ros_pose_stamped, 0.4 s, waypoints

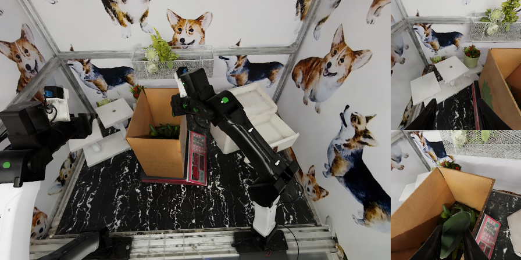R 387 4 414, 69 49 -53, 45 -87 -22, 29. L 299 304 444, 93 0 -38, 0 -100 0, 59. Camera -122 -47 854, 65 -2 -76, -4 -100 -1
right_pose: {position: {x: 0.3873, y: 0.0036, z: 0.4138}, orientation: {x: -0.860, y: -0.154, z: -0.440, w: 0.208}}
right_gripper: {position: 0.0293}
left_pose: {position: {x: 0.2993, y: 0.3036, z: 0.4443}, orientation: {x: -0.831, y: -0.001, z: -0.557, w: 0.002}}
left_gripper: {position: 0.0593}

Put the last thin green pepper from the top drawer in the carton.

right_pose: {position: {x: 0.4010, y: 0.0622, z: 0.4425}, orientation: {x: -0.756, y: -0.338, z: -0.547, w: 0.124}}
right_gripper: {position: 0.0265}
left_pose: {position: {x: 0.2996, y: 0.3042, z: 0.4441}, orientation: {x: -0.831, y: -0.003, z: -0.556, w: 0.003}}
left_gripper: {position: 0.0597}
